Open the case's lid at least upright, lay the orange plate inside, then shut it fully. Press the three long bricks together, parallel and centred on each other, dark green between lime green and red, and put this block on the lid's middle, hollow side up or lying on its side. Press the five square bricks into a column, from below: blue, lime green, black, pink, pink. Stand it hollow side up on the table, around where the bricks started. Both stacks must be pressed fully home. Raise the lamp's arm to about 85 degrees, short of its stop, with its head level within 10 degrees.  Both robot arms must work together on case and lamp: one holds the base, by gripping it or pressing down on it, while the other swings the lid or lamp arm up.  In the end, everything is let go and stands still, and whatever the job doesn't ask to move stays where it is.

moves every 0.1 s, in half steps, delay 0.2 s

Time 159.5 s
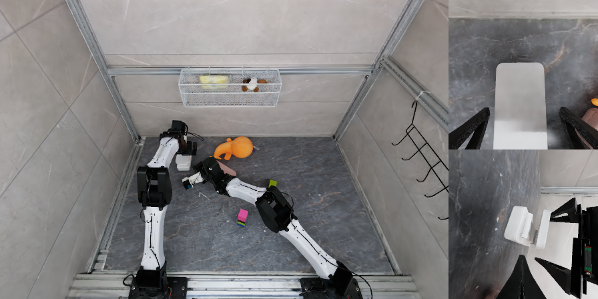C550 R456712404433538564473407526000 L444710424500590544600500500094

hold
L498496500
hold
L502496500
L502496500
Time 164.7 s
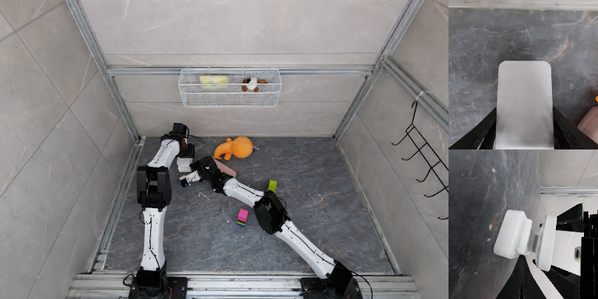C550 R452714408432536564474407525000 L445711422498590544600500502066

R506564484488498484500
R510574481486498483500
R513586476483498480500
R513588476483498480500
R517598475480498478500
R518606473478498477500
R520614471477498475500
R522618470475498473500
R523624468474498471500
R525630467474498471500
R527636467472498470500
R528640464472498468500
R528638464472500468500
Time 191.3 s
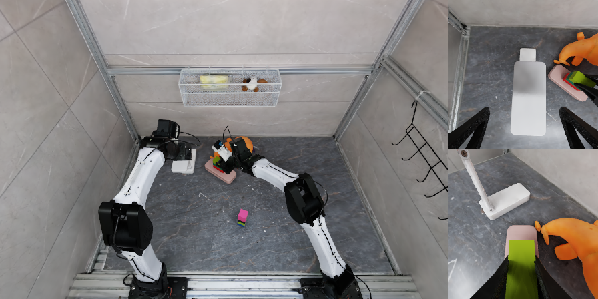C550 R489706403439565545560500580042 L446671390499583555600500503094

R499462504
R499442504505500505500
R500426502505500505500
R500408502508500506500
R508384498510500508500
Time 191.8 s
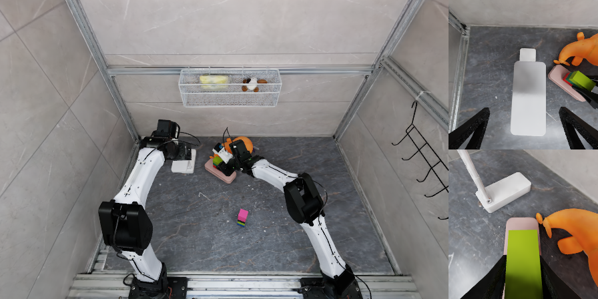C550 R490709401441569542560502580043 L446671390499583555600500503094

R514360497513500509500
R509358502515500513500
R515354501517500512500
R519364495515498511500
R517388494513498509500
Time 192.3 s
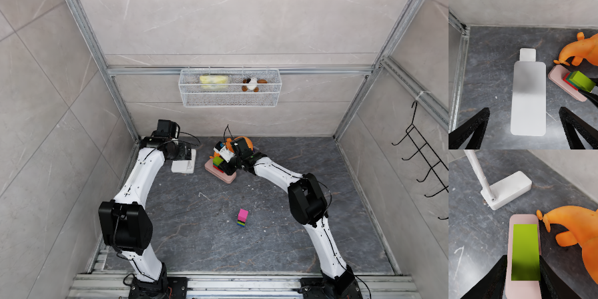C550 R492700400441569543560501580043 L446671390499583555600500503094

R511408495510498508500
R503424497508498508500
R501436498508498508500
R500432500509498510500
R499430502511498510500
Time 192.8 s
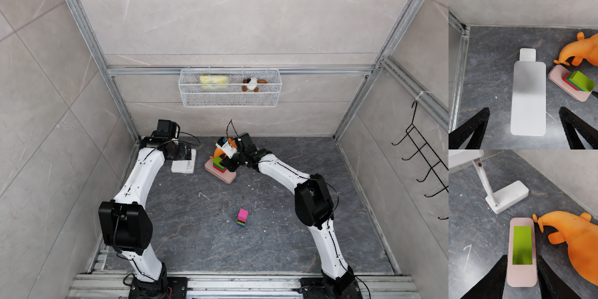C550 R495695399442569543560501580043 L446671390499583555600500503094

R499434502511498510500
R499446502508498508500
R497466503505500505500
R497490505
R497500505
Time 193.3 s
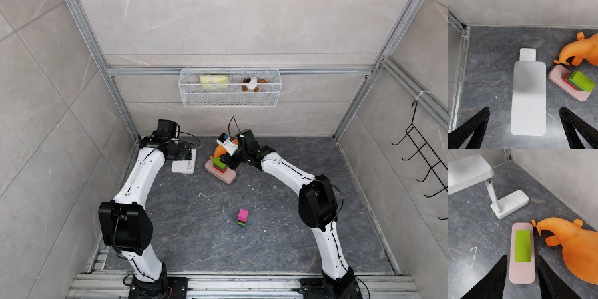C550 R495686398438565545559500581043 L446671390499583555600500503094

R497502505
R497502505
R497504503
R499508502
R499510502
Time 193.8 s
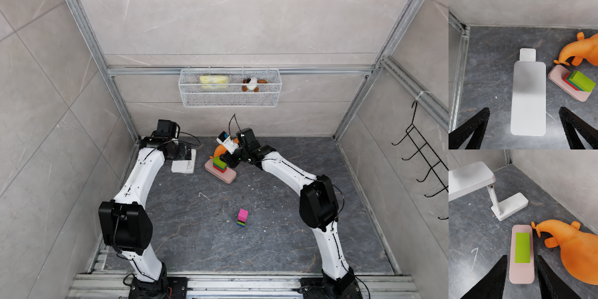C550 R494685399438564546559500581043 L446671390499583555600500503094

R498512500
R498512500
R500512500
R500512500
R500512502
R500512500
R500512502
R500510500
R500506500
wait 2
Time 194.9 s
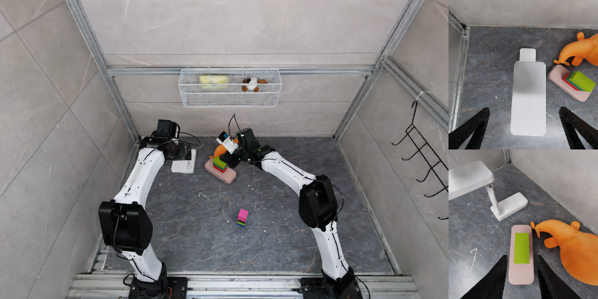C550 R495686399439564546560499580043 L446671390499583555600500503094

hold
L508522506498504500500
L513538511498506500500
L514538513
L513542518
L510538522
L509542520500504500500
L509536518
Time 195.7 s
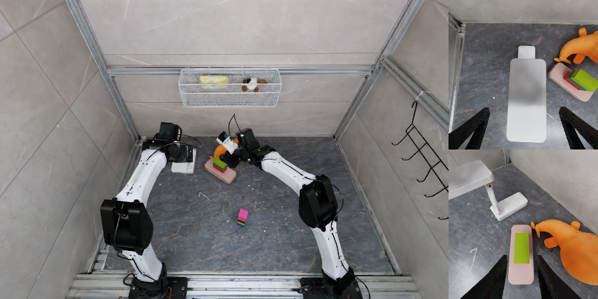C550 R495686399439564546560499580043 L447676391499584555600500502094

L506532517
L506528517
L504528516
L504532516
L504532516
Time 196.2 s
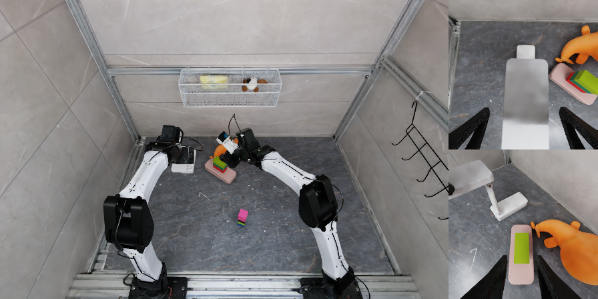C550 R495686399439564546560499580043 L447680392500584555600500501094

L503528514
L503522512
L502518510
L502516508
L504516507
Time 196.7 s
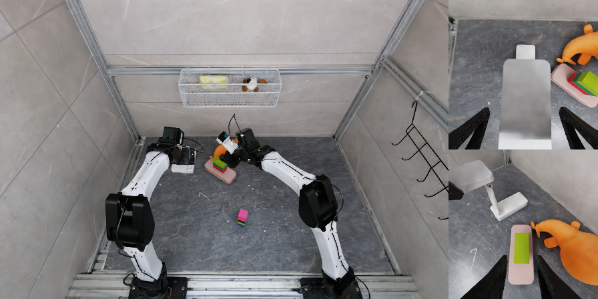C550 R495686399439564546560500580043 L448682393500583555600499501094

L503516503
L500510502
hold
hold
hold
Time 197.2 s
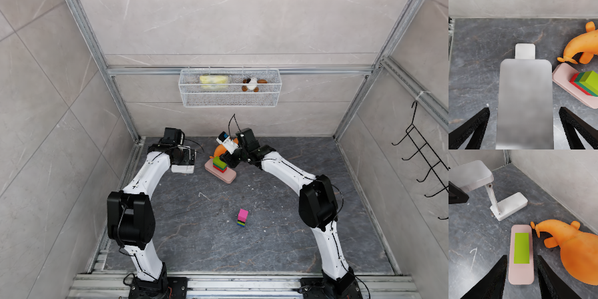C550 R495686399439564546560500580043 L448684394500584554600500500094

hold
hold
L502498500500500500463
L502498500500500500463
L503488503502500500481
L502478508504500501492
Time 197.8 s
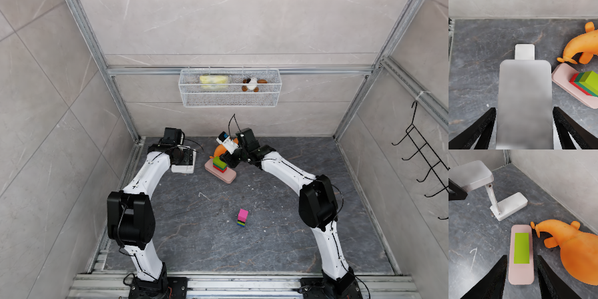C550 R494686399439564546560500580043 L448684394500584554600500500066

L495478514504500501492
L488478517504500501492
L481478523
L476478527
L477480524506500499490
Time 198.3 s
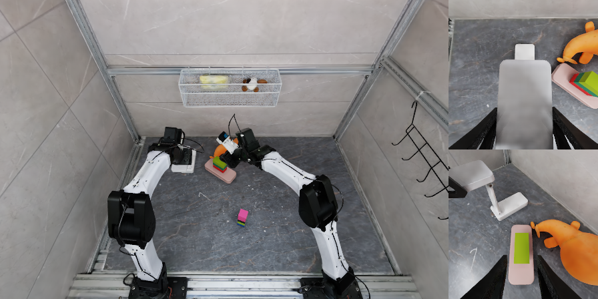C550 R494686399439564546560500580043 L448684395500584554600500499066

L477480522506498501490
L478482520506498501490
L479486515
L480492511502496501490
L483498508
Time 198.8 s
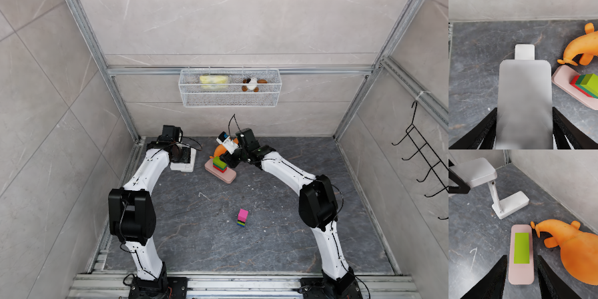C550 R495686399439564546560500580043 L447684397502584554600499497066

L483500506500496500490
L483500506
L483502506
L483502506
L483502506
L483502506
L483502506
L485500506
L488500503
L492500500
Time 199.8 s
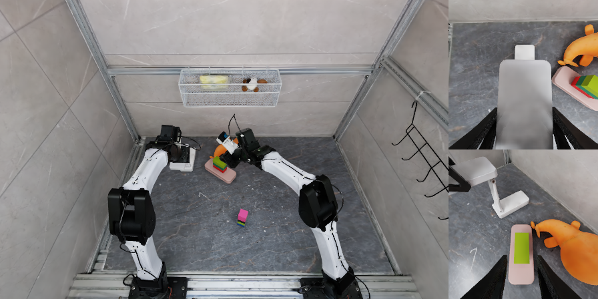C550 R495686399439564546560500580043 L445684398503584554600498497066

L493500498
L495500497
L495500497
L495500497
L495500497
L497500497
L497500497
L497500497
hold
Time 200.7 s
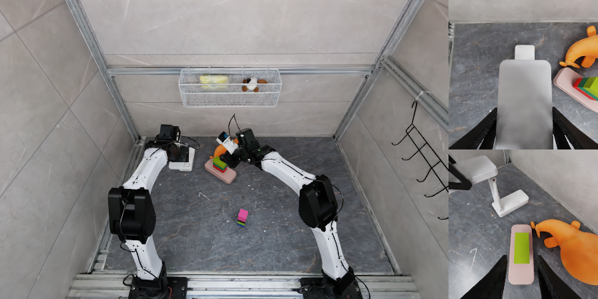C550 R495686399439564546560500580043 L445684398502584554600499498066

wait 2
L502514489496500501490
L503524485492500502490
L502526483492500502490
L503528477490500500490
L501530471488500501490
L501526471490500500490
L502522473492500502490
L502508481496500501490
L503498489502500500490
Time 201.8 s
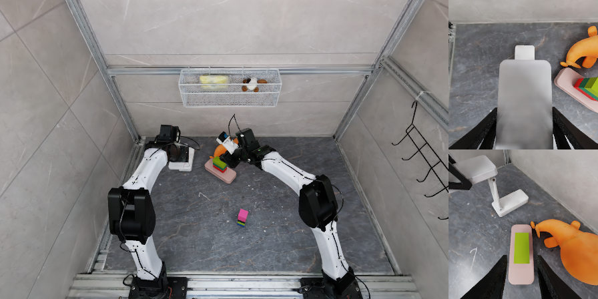C550 R495686399439564546560500580043 L445684398502583555600499498066

L503498489
L503500487
L503500487
L503500487
L503500487
L503500487
L504500491
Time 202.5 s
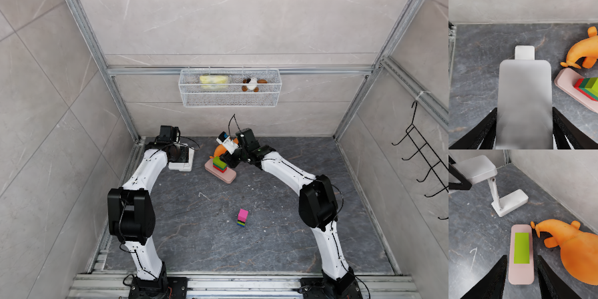C550 R495686399439564546560500580043 L444685398501583556600500499066

L505498495
L507498496
L507498496
L505498497
L505500497
L505500497
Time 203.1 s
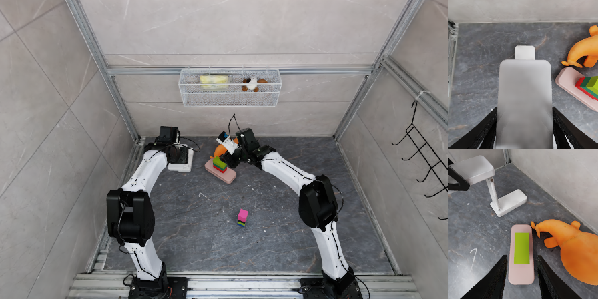C550 R495686399439564546560500580043 L444684397500583555600500499066

L506500499
L504500499
hold
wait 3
R490500486513490495460
R481500472526482488460
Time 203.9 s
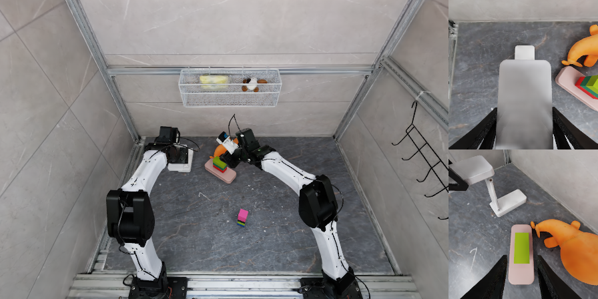C550 R495686399439564546560500580043 L444684397500583555600500499066

R476494459537476483478
R462464456547470482500
R458436461556468486500
R460428473561470487500
R466438477560472485500
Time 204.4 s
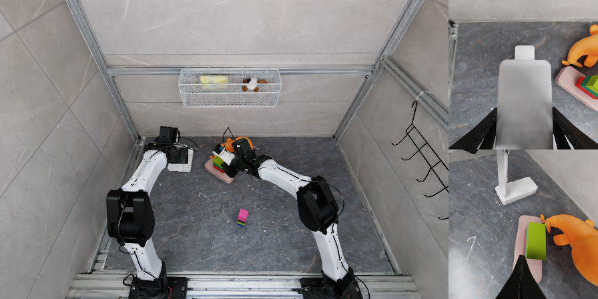C550 R491694390440566545547484587000 L444684397500583555600500499066

R467448483557472482500
R464454486557472480500
R465454490557472480500
R464454494557472480500
R464456496557474480500
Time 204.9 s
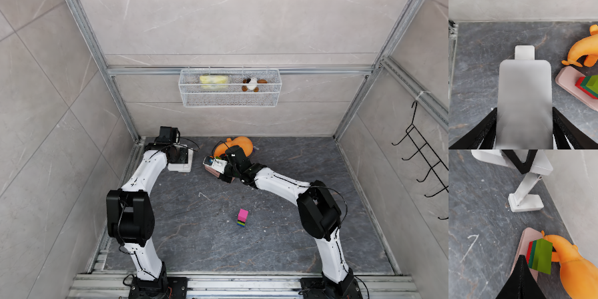C550 R484692385438559551527455585000 L444684397500583555600500499066

R462462503557474480500
R460476506554474478500
R458494514554476477500
R458514521551476473500
R454538530551478471500
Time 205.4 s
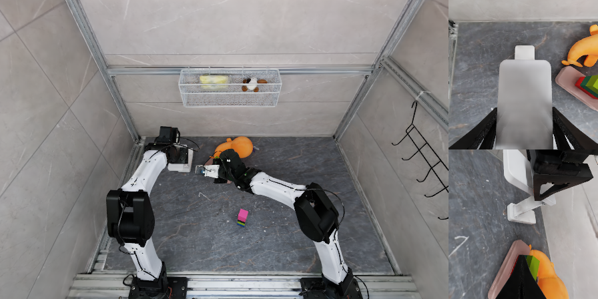C550 R477687384434550557507429570000 L444684397500583555600500499066

R449542537553478473500
R446538542555478474500
R445534544556478476500
R442532549553480479500
R442532549549482482500
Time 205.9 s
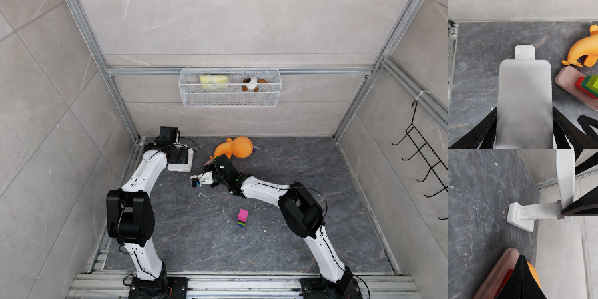C550 R469699390434546560484414548000 L444684396500583555600500499066

R454522538538486487500
R458520531527490491500
R462516528517494496500
R462512528514496499500
R471514517510498498500
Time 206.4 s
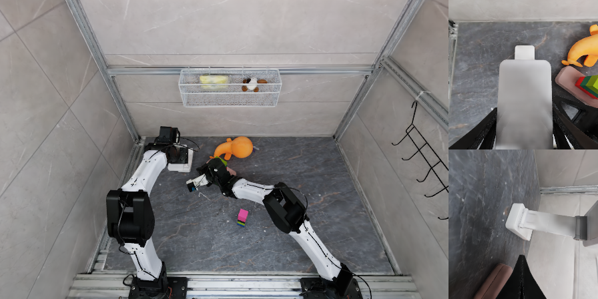C550 R461707398433539562474408530000 L444684396500583555600500499066

R478520512505498497500
R480520511
R478522512
R482524509
R483528506
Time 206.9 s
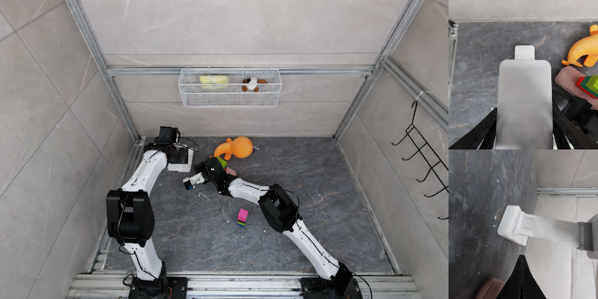C550 R457708401431536563475407526000 L444684396500583555600500499066

R485528506
R483528506
R486524503
R490520500
R493518498
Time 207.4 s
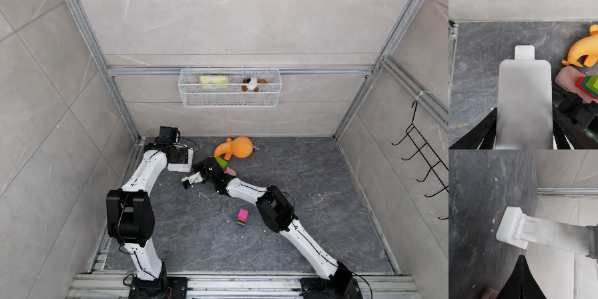C550 R455711403432536563475407526000 L444684396500583555600500499066

R493514498
R493512498
R493512498
R495512497
R497510497
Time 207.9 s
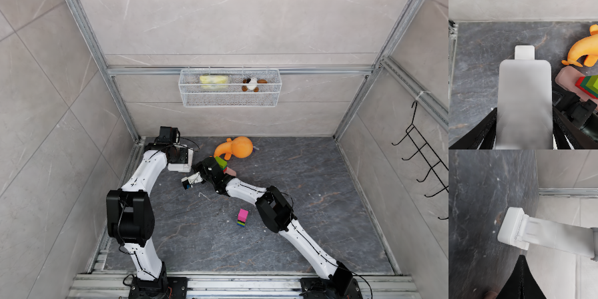C550 R455712403432537563474407526000 L444684396500583555600500499066

R500506500
hold
R500496502
R500496502
hold
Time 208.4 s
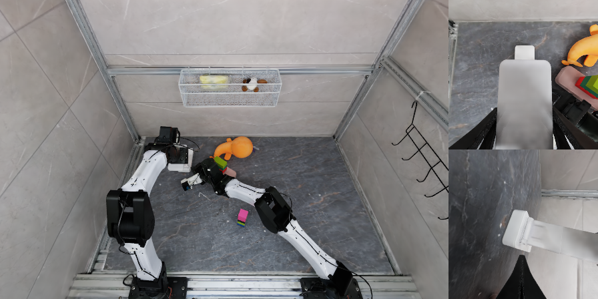C550 R454713403432538563472407526000 L444684396500583555600500499066

hold
R491500506
R482504511
R479506515
R482516511
R489524505495500495500
R494526499495500495500
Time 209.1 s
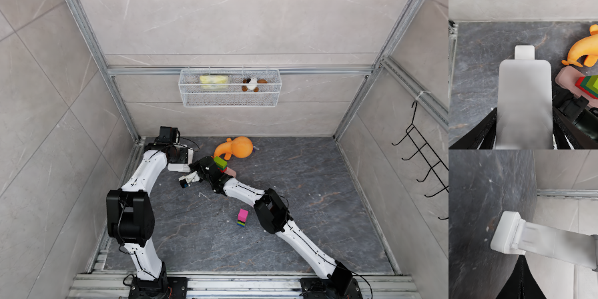C550 R451711406431534564475406523000 L444684396500583555600500499066

R502546493492500492500
R505566488489500488500
R510580483484500485500
R512584483484498483500
R514588480481498482500
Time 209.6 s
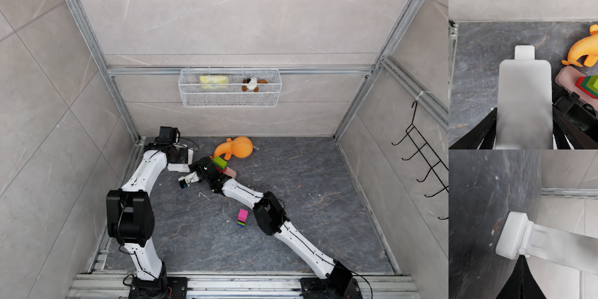C550 R451716406433538564472407526000 L444684396500583555600500499066

R514588480481498482500
R517598477481498480500
R521606474478498479500
R522614472478498477500
R524620472475498475500
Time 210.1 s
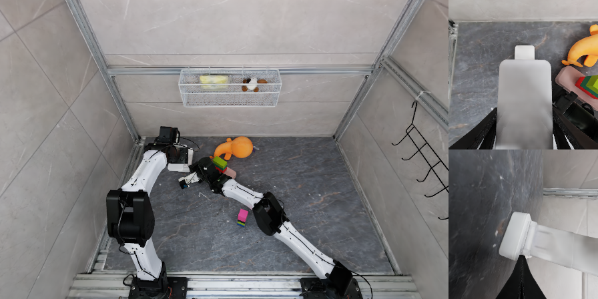C550 R451716407433538564472408526000 L444684396500583555600500499066

R525624469475498475500
R527630469473498474500
R529636466473498472500
R531640466470498470500
R531640466470498470500
R531640466470498470500
R529638466473498472500
R529638466473498472500
R529638466473498472500
R531640466470498470500
R531640466470498470500
R531640466470498470500
R529638466473498472500
R529638466473498472500 L500506492496500501490
R529638466473498472500 L501512485492500502490
R531640466470498470500 L499514480490500500490
R531640466470498470500 L497514478490500500490
R531640466470498470500 L496514474490500500490
R529638466473498472500 L498508476492500502490
R529638466473498472500 L501504479494500501490
R529638466473498472500 L501500485496500501490
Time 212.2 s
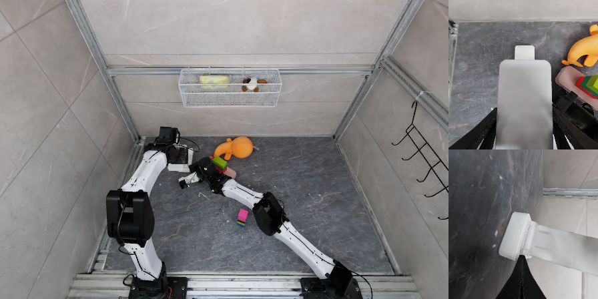C550 R451716407433538564472407526000 L444684396501583555600500499066

R531640466470498470500 L498496490498498500490
R531640466470500470500 L498496490
R531640466470498470500 L497498488
R529638466473498472500 L497498488
R529638466473498472500 L497498488
R529638466473500472500 L497498488
R531640466470498470500 L497498488
R531640466470498470500 L497498488
R529640466470498470500 L498498490
R529638466473498472500 L496498493
R529638466473500472500 L497500497
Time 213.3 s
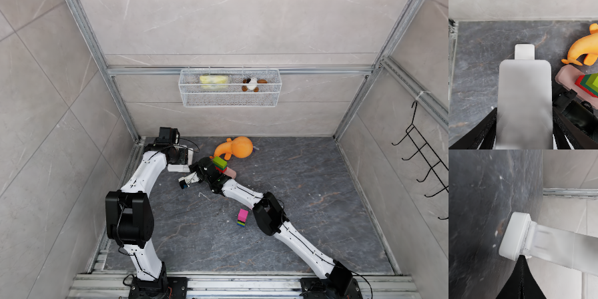C550 R451716407433538564472407526000 L444684395501584555600500499066

R529638466473498472500
R531640466470498470500
R531640466470498470500
R529636466473500472500
R529636466473500472500
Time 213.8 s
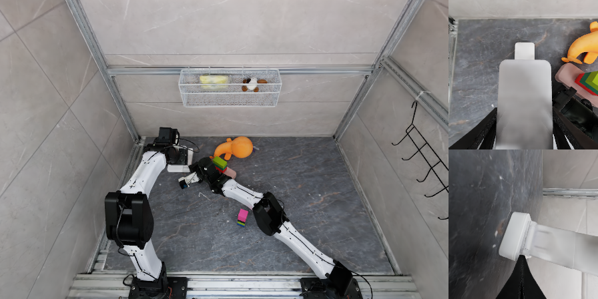C550 R451716407433538564472407525000 L444684394500584554600500499066

R529636466473500472500 L498500500500500500529
R529636466470498470500 L500500502500500500529
R529636466470498470500 L499496506502502500519
R531636466470498470500 L499490515506502501500
R522606472476500477500 L498476511509502502500
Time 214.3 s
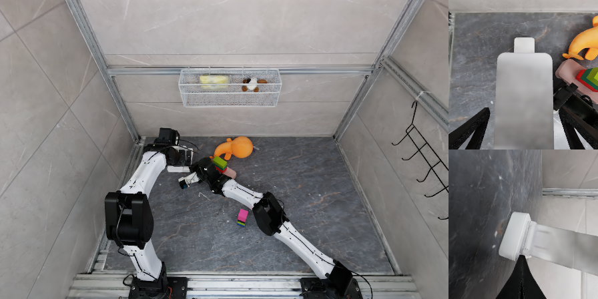C550 R451716407433537564473407525000 L444685392501586551600499499094

R516578480484498483500 L501464504509502502500
R511558485486498487500 L500456500507500502500
R505538488489498490500 L499448496507500502500
R504522491492498494500 L497446497507500502500
R502508491495498495500 L499452496506500501500
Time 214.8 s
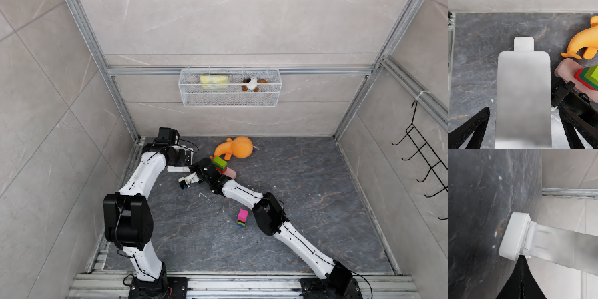C550 R451716407433537564473407525000 L444682391501586552600499499094

R499498494498498499500 L499458496
R499490496 L500466498
R499480494 L499456494
R501470494 L500442490
R501468494 L499446494507500502500
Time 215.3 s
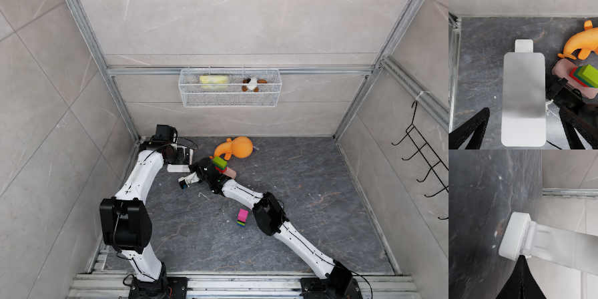C550 R451716407433537564473407525000 L444678389501586551600499499094

R501470494 L500458498507500502500
R501470494 L500478500
R501470494 L501488504
R501470494 L502488508
R499472494 L502486510
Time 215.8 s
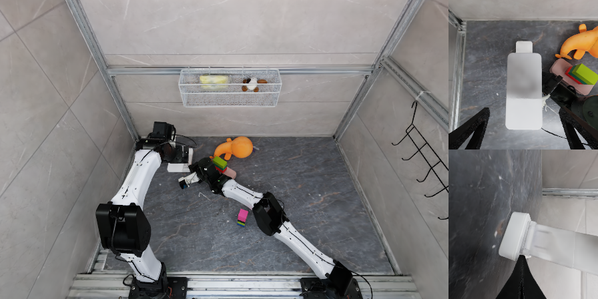C550 R451716407433537564473407525000 L444673387501585552600499499094

R497472497 L502486510
R496472499 L500492508
R494472501506500507500 L499498504
R495472503506500507500 L499502502
R493472504506500507500 L499502502
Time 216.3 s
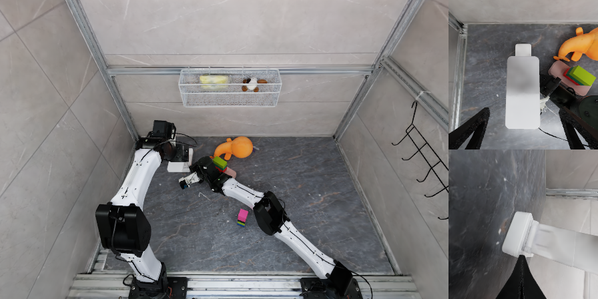C550 R452716405434542562469409528000 L444670388501584554600499499094

R493472506506500509500 L499504502
R493472506506500507500
R496474507506500507500
R495478505505502505500
R497480505505502505500
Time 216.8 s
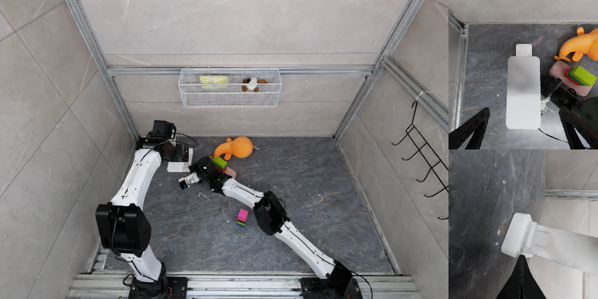C550 R451715405433540562470409527000 L444670388501584554600500499094

R497482505
R499486504
R501490504
R502496501
hold
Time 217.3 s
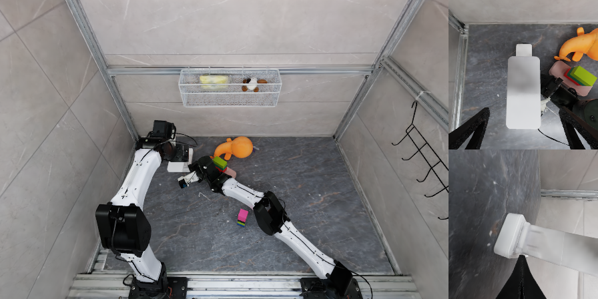C550 R450713406432538563472407525000 L444670388501584554600500499094

hold
R502506500
R502512500
R502516500
R517508486
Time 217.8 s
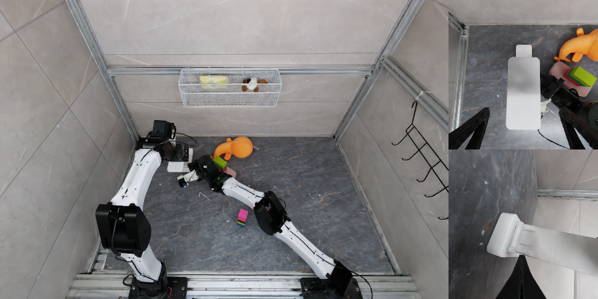C550 R450711406432536564473407524000 L444670388501584554600500499094

R527502475
R532490470
R515462486506500507500
R510458491506500509500
R510472491506500507500
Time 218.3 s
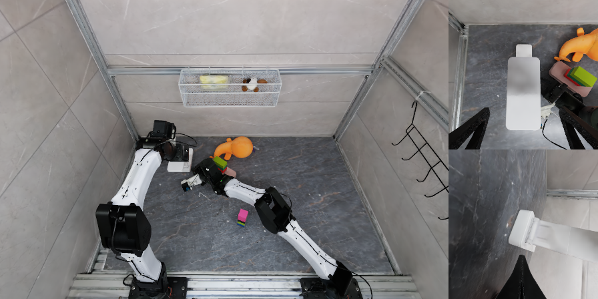C550 R455713401434541562470409528000 L444671388501584554600500499094

R515492486
R513498486
R512496489
R512492489
R512488489
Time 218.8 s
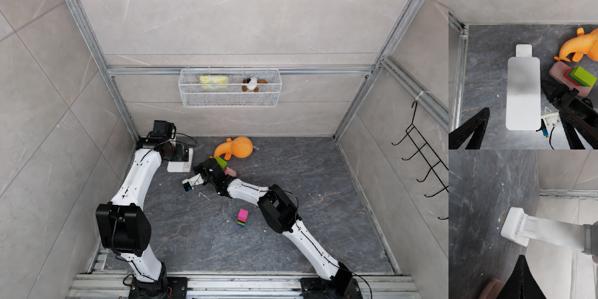C550 R458709399433539563471408526000 L444671388501584554600500499094

R510490491
R505494497
hold
R502504500
R502508500
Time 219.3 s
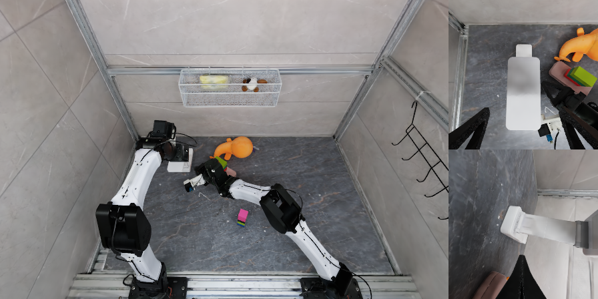C550 R459707398432537563473407525000 L444671388501584554600500499094

R501508498
R502508500
R502506500
hold
hold
R500502500498500500540
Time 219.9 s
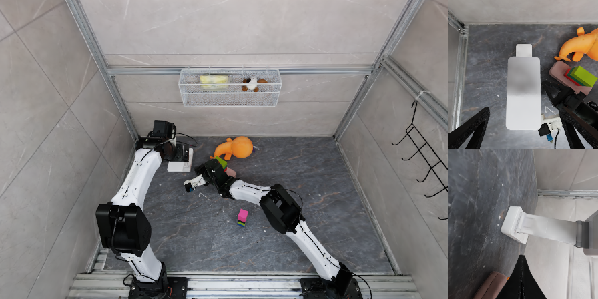C550 R459707397432537563472407525000 L444671388501584554600500499094

R500502500498500500540
R500502500498500500535
R500502500498500500511
R500502500500500500506
hold
hold
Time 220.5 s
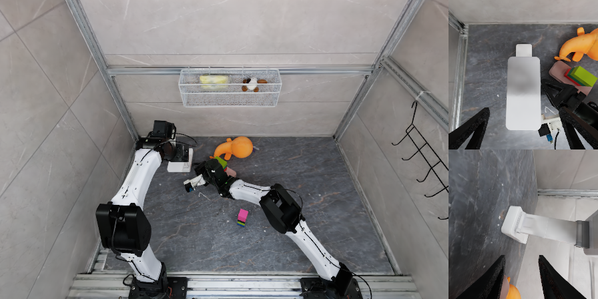C550 R459707397432537563473407526049 L444671388501584554600500499094

hold
hold
hold
hold
hold
